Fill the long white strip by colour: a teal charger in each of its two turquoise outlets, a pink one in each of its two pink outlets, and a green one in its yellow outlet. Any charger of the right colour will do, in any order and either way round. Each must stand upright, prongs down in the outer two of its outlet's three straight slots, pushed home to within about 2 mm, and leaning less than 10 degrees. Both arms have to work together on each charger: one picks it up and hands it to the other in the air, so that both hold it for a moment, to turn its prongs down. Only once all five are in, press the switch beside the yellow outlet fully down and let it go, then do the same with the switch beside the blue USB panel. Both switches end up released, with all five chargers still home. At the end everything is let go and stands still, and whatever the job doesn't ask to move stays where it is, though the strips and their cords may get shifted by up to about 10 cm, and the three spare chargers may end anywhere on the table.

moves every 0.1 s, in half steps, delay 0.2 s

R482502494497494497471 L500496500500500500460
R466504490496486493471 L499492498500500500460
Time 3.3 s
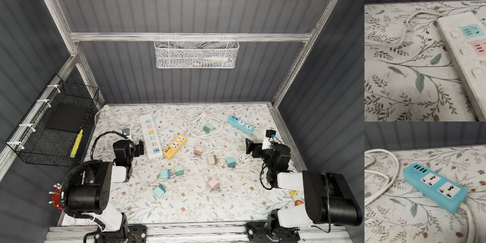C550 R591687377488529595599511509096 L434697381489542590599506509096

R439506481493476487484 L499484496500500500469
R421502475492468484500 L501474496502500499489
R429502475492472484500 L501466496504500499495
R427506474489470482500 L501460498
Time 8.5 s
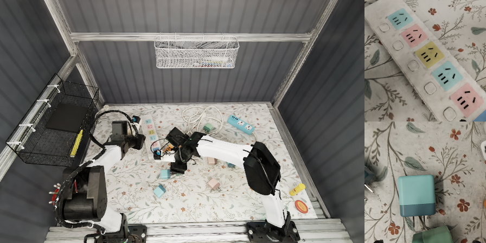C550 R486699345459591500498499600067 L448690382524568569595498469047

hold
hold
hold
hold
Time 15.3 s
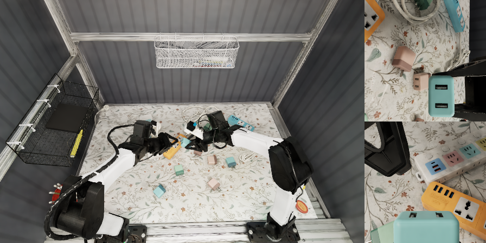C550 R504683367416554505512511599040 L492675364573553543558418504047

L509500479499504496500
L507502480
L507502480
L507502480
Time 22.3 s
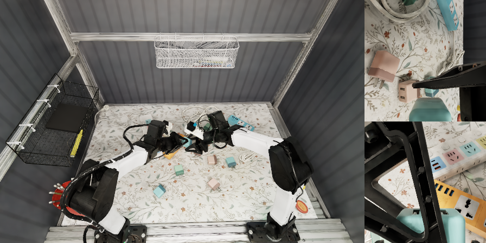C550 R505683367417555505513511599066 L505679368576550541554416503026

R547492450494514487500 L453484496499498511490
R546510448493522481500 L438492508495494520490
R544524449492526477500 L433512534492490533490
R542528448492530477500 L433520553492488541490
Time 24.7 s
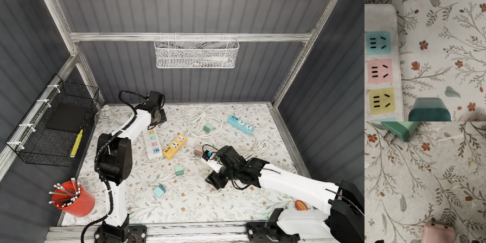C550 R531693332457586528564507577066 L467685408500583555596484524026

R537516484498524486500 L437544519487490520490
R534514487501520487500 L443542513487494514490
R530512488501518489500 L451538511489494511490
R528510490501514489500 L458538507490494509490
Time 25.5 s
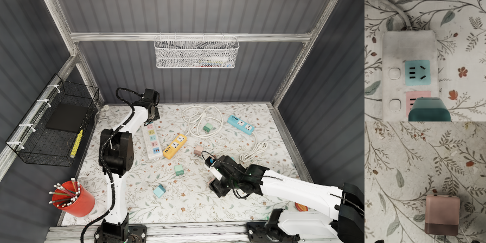C550 R536696325468590529573503568066 L455690415487583554596497529026

R523508494502510493500 L470536506491496504490
R520506497502508493500 L474534505491496504490
R518504499502508493500 L480530503493496504490
R517504502503506495500 L484526502493496504490
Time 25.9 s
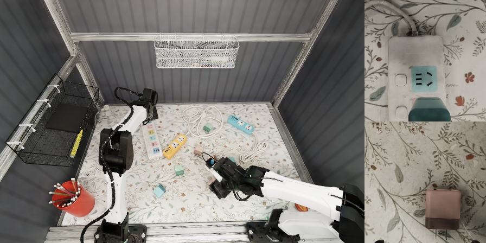C550 R536697324470591530574503567066 L453691416486583553596498529026

R515504502503506495500 L486526502492496502490
R515502502503504495500 L486524502492496502490
R513502501503504495500 L486526502492496502490
R511502501 L487526497492496502490
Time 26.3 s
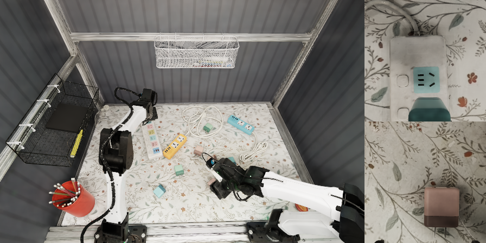C550 R537697324472591530575502566066 L452691417486583553596498529026

R506502500 L490520492492496502490
L494510493494496502490
L497502497
hold
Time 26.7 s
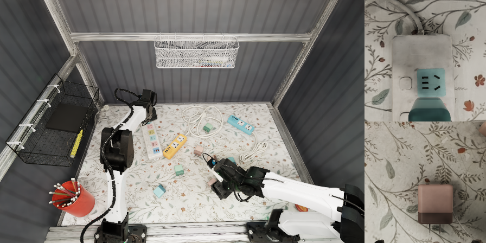C550 R539698324474591531576500565066 L451695417484585551595500530026

hold
hold
hold
hold
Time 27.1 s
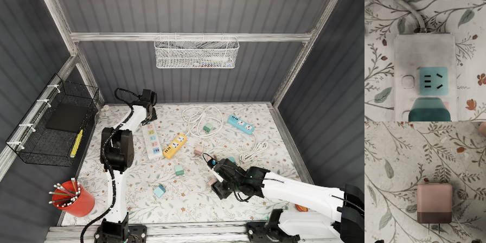C550 R539698324474591532576499564066 L451694417484585550595501530026

R498518509 L500494515506500498490
R499538519 L499486527508500500490
R496554526 L496490532510500499490
R493558529 L494494531508500500490
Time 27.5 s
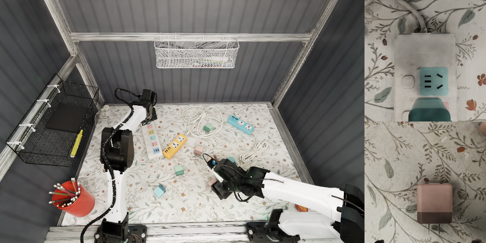C550 R539699324474591532577499564066 L451694417483585550595500531026

R485546529503496505500 L492502523
R482532525504496507500 L494502522
R479526522504496507500 L494504518
R481522515502496508500 L496504516
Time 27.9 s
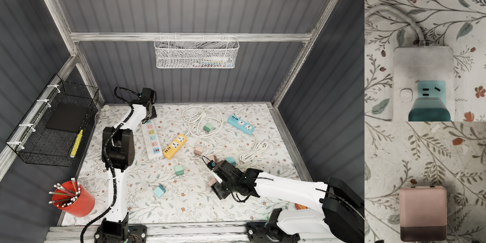C550 R541708327477592531578498563066 L450694421483584552595499532026

R485522512502496506500 L495506514
R488522509499496504500 L496506516
R488522509 L496504516
R489522507 L498504517504502501490
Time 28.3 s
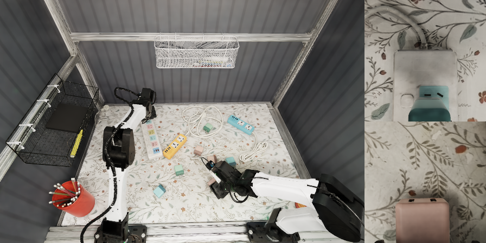C550 R539711329476591533577498563066 L449696422483584551595500533026

R491522506 L498500517
R493516504 L500498515
R493510504 L499496513
R493506504 L499494513
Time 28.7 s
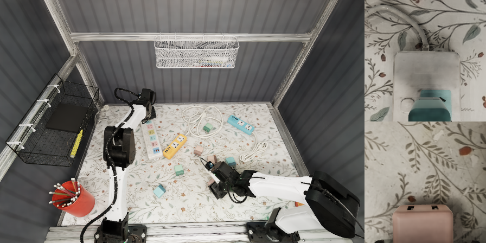C550 R539714329476591532577498564066 L448698423483584551594500533026

R495506503 L499494511
R494506502 L499494511
R494506502 L499494511
R496506501 L500494508
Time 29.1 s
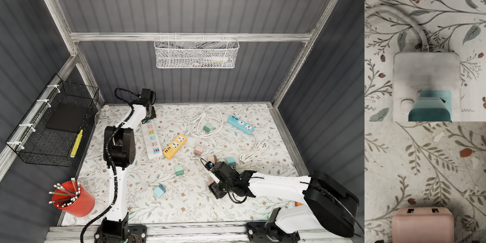C550 R539714329475591533577498564066 L448698423483584551594500533026

R496504501 L502496506
L501498504
hold
hold
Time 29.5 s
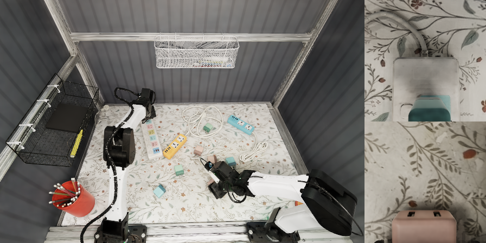C550 R538715330474591532576499564066 L448697424483583553595499532026

hold
hold
R502500499500500500460 L501510498496500499490
R500500500500500500460 L501520498
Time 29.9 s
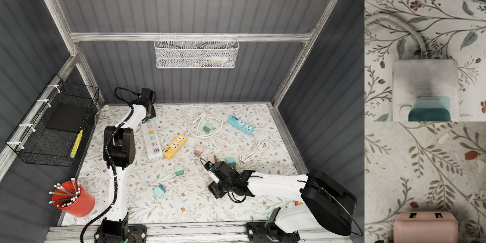C550 R538715330474591531576500565066 L448697424483583553595500532026

R500500500500500500460 L501528496494500500490
R502500499500500500462 L500534494492500500490
R502500499500500500462 L502552483485502500490
R502500499500500500462 L504564476481502499490
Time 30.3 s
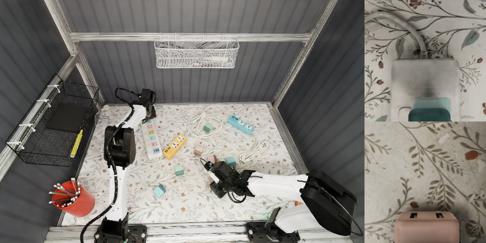C550 R538715330474591531576500565040 L448699424483584552595500532026

R500500500 L504558474481502499490
L506564467479502497490
L506576461474502496490
L505584457472502497490
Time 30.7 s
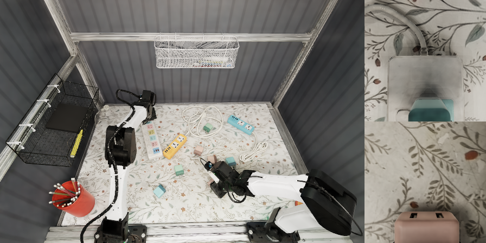C550 R538715330474591531576500565040 L448702424482584551595501532026

L506592453470502496490
L506596451468502496490
L505602447466502497490
L506606445464502497490
L506612443462502498490
L507616440462502496490
L506618438462502496490
L506618438462502496490
L506616438462502496490
L506616438462504496490
L506616438462502496490
L506614438462502496490
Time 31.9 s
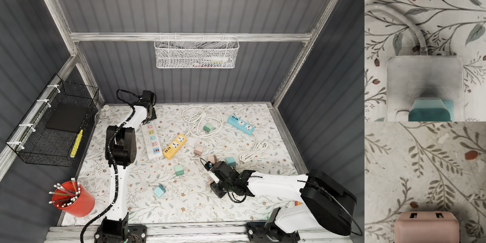C550 R538715330474591531576500565040 L448702424482585550595501532026

L504608439462502498490
L505604441464502497490
L505604441464502497490
L503574458475502498490
L504544474483502498490
L503520487492500500490
L499498498498500501490
hold
L501500498
L503502495
L503502495
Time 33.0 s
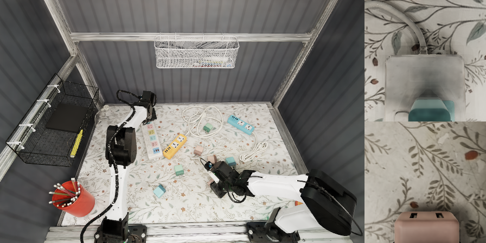C550 R538715330474591531576500565040 L448703424483585550595501531026

L503502495
L503502495
L503502495
L501502496
L501502498
L501502496
L501502496
L501502496
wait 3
R500490500 L499500498498500501521
R500480500 L499500498498500501521
R501458502 L500500500500500500519
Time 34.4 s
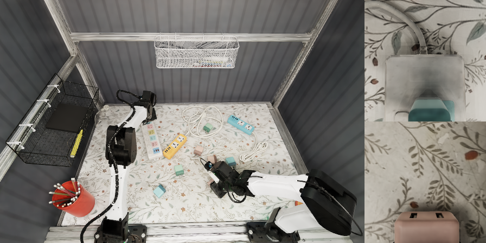C550 R538715330474591531576500565040 L448703424483585550595501531026

R497434505 L501484510506500500500
R484420517504496507490 L503462510510500499500
R477418523505492511490 L504448501510498499500
R472436528506484513490 L511426487510500499500
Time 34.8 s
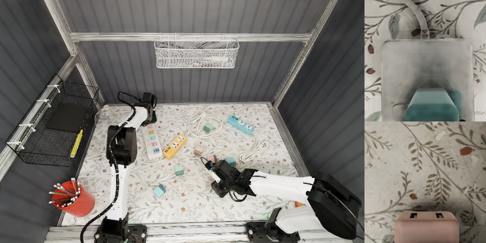C550 R538710329474591531576500565040 L448707422483588545595502531046

R467448533504478515490 L517404471512500497500
R457454540507474519490 L528394451511502489500
R448456545508470521490 L543392443513504480500
R451464536507474519490 L543414458513504480500
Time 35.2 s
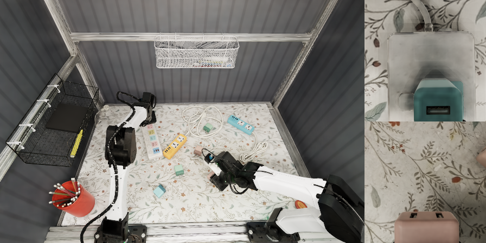C550 R536702334467589531572503569040 L448704419484588544595502531046

R448464537509474520490 L552436455511506472500
R446460539510474522490 L558452447510508466500
R449460540510478522490 L558458445510508466500
R446456545511476524490 L565442450514510461500
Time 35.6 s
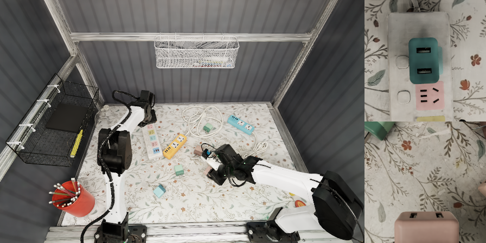C550 R531700338458586528564506576040 L453695410493589545596493528046

R444456546511474524490 L571430456518510458500
R447458543510476522490 L566434460518510460500
R445456542512476524490 L569436457516510459500
R445456542513474526490 L572440452515510457500
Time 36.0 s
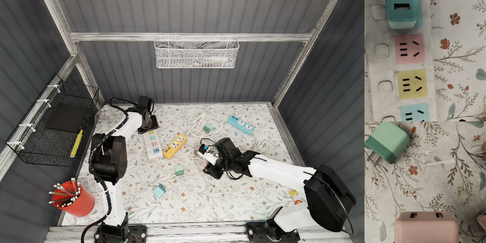C550 R526697344449582525556510582040 L460693399509590544594478525046

R449458540511476524490 L567446455514510461500
R449456542511476524490 L570442451516510459500
R447454543511474526490 L572438450517512456500
R448454539511476524490 L566442453516510459500
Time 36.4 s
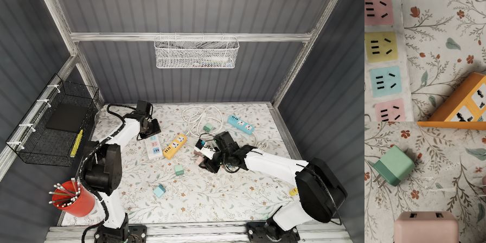C550 R521695349441577522547511587040 L468690390526586544590462521046

R448456539511474524490 L570438452515510457500
R448454539511472524490 L572438450515512455500
R451456536511474524490 L566442452514512459500
R452456538511474524490 L567440449513512457500
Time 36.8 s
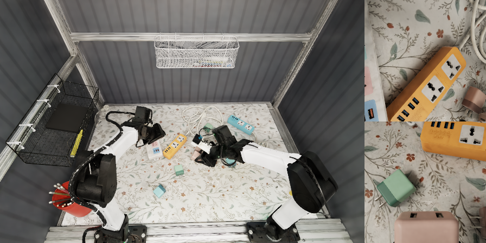C550 R516692355433572518538513592040 L475687381542580543583447518046

R453458533511474524490 L566440452516512459500
R455460533508476523490 L563442450514510459500
R464466522507482519490 L550446468514508467500
R470468518507484517490 L543448476515506471500
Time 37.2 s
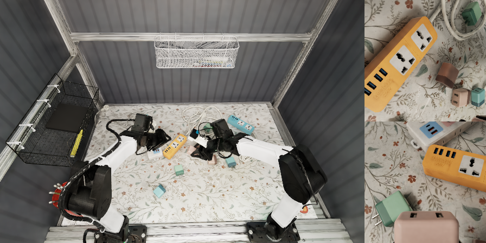C550 R511689360425565513527512595040 L483684371557571541573433514046

R471470516506484515490 L538452480514506474500
R472470520506486515490 L537456474512508476500
R474472519504486515490 L534454479513508478500
R479474514504488514490 L530454482513506480500
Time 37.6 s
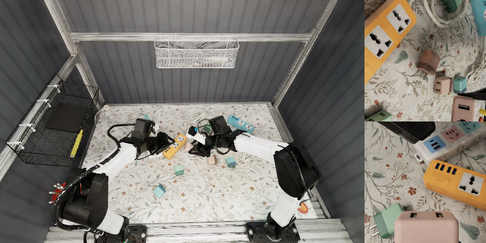C550 R508687363422561509521512597040 L488681366565564541566426512046

R479476514503490512490 L526458483513506480500
R480476511503490512490 L525460483514504482500
R480476511503490512490 L525460483512504482500
R480478511503490510490 L525460483512506484500
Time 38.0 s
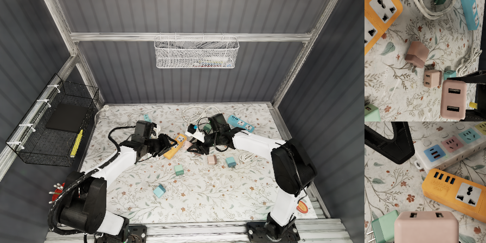C550 R506685365419559507517511598040 L491680364570560540561421511046

R484480508503492510490 L522460488513506486500
R485482506502494508490 L516464492513504488500
R488484503500494506490 L515468494512504491500
R489484505500494506490 L513468494512504491500
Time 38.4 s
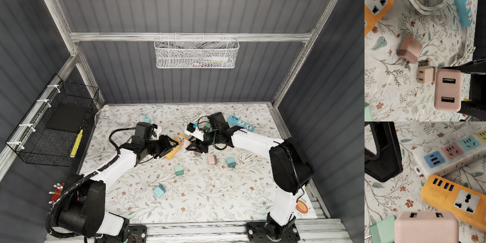C550 R505684366418557506514510598040 L492679362572557539558419510046

R489484505500494506490 L511468495512504491500
R491486504500496506490 L511468495512504491500
R492490502 L510472497511502493500
R496494499 L508482500507502496500
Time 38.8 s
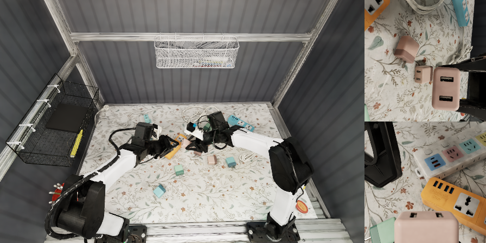C550 R504684366417556505513510599040 L493678361574555540557418509046

R496496501 L504494501
R496496501
R499498502
L498504499
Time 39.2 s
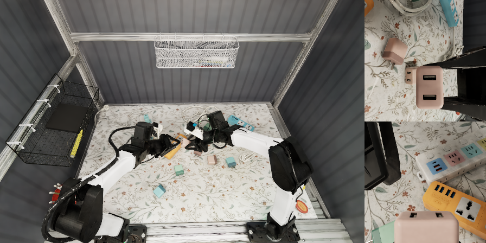C550 R504683366416554504512511599040 L494674361575551541554416504046

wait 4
L515512509
L527518518
L530520521
L528520528
L523508533506496500500
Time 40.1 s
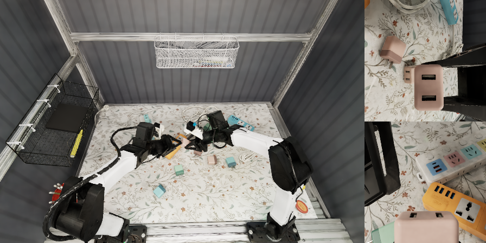C550 R504682366416554504511510599040 L497676361576551539554416504046

L524502535508496500500
L521498534508496498500
L519496534508496498500
L519492532508496498500
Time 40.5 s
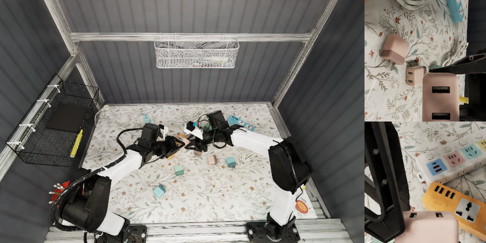C550 R504682366416554504511511599040 L500680362576553538555417505046

L519492532508496500500
L521494532506496500500
L514494529506496500500
L509492527506496498500
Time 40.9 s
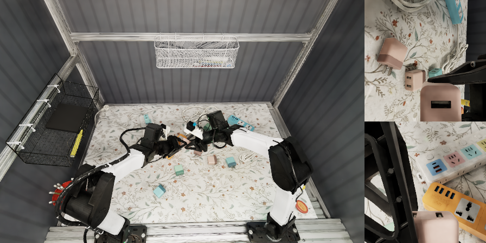C550 R504682366416554504511511599040 L502681364576552539555416504046

L506490523504496499500
L506492521
L505492519
L505494519
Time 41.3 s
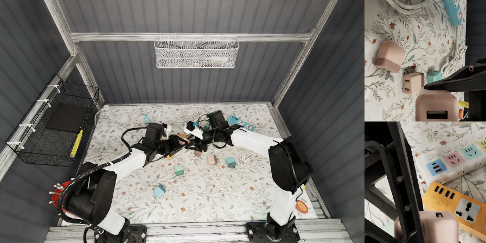C550 R504682366416554504512510599040 L503681365576551539554416504046

L504494515
L503496510
L501498504
hold
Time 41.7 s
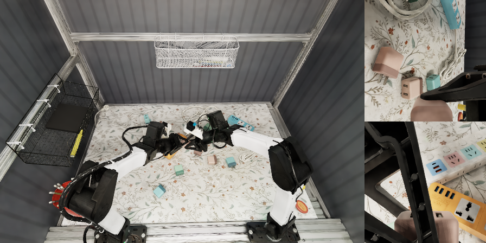C550 R504682366416554504512510599040 L504680367576551541554416504046

hold
L500500500500500500460
L500500500500500500460
L500500500500500500475
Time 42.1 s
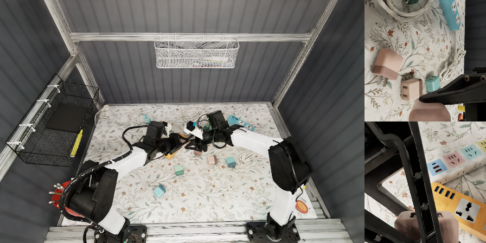C550 R504682366416554504512510599040 L504680367576551541554416504036

L500500500500500500475
L500500500500500500475
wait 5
R500500500500500500528
R500500500500500500528
R500500500500500500525
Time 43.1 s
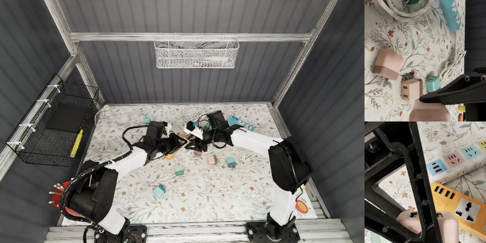C550 R504682366416554504512511599041 L504680367575551541554416504025

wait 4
R510494497
R522488496
R533482493499504498500
R542474485499508496500
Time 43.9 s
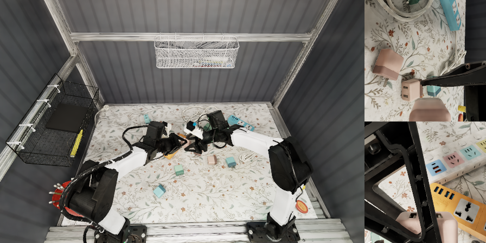C550 R504682367416554504512510599066 L504680367575551541554416504025

R530478471498516494500 L488490493
R519488462496524491500 L474482486
R505504464494536487500 L453482494501498510490
R491514465494540485500 L438480500501496518490
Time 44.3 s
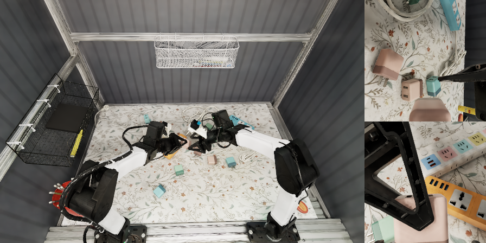C550 R509681366417556508518511598066 L504680367575551541555416504025

R486516471494546485500 L429494521500490533490
R490512478496550486500 L429506537501488543490
R493510483499554488500 L427520544499486552490
R496510485499554488500 L424540549494484555490
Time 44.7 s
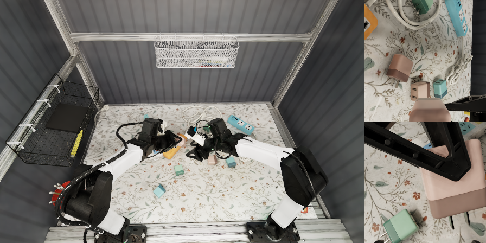C550 R506684359424563518534514593066 L497677370570556544561421505025

R496510486499554488500 L417558547489482559490
R497510488499556488500 L415560545487480561490
R500510485498556486500 L413554546489480561490
R502512483498556486500 L411546546491480560490
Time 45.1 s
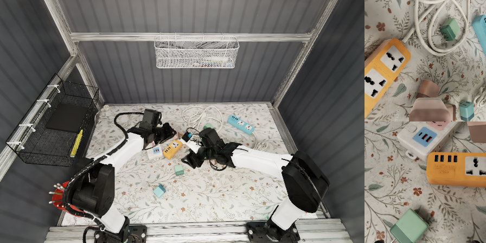C550 R503688354435570531554513583066 L489679380551570550577437509025

R506516482498556484500 L409544547491480560490
R504518484498556484500 L407544545492478562490
R503520487498556484500 L407542545492478562490
R503524487497556482500 L404542544490478563490
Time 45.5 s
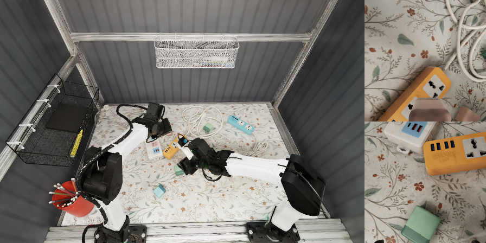C550 R500691349448575542571511569066 L481683390528580553589458517025

R507524486497556482500 L402540543491480558490
R510522485497554482500 L401538539489482553490
R516516490500544484500 L411534524490484542490
R521514494500536485500 L419530513490488532490
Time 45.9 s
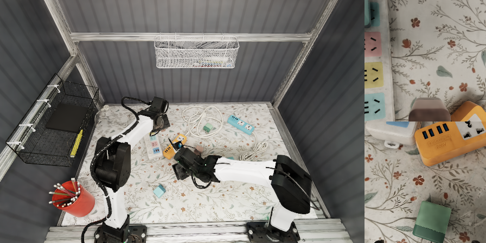C550 R496694345463579549585508552066 L472688400502584554595482525025

R524510496501530487500 L429526506492494523490
R520508497503524489500 L438524506492496517490
R515506496503520489500 L444522507493496514490
R514504496503516489500 L452520506493496512490
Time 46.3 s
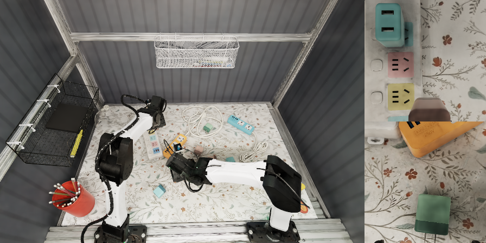C550 R496697343475582552593505538066 L463691404490584553595493530025

R514502496504514491500 L460518506494498510490
R514502498504512491500 L463516508496498509490
R514502496504512491500 L462516506496498509490
R512502497506510490500 L462516506496498507490
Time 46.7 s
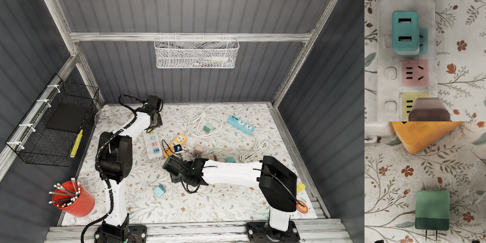C550 R496697342479583552595504532066 L459693406487585552595496530025

R512502497506510490500 L464516505496498507490
R512500499506508490500 L470512504496498507490
R513500503506506492500 L475510500496498507490
R513498503506504492500 L481510499495498505490
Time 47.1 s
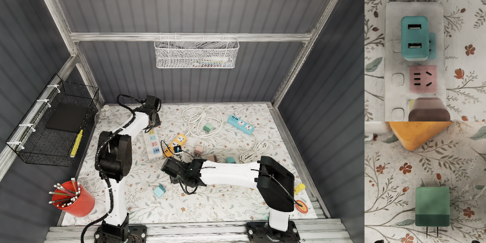C550 R496698341482583552596503528066 L456694407486585551595497531025

R513498503506502492500 L481510497495498505490
R513498503506502492500 L481512497495498505490
R511498501504502493500 L480512495495498505490
R508500500503502495500 L480510495495498505490
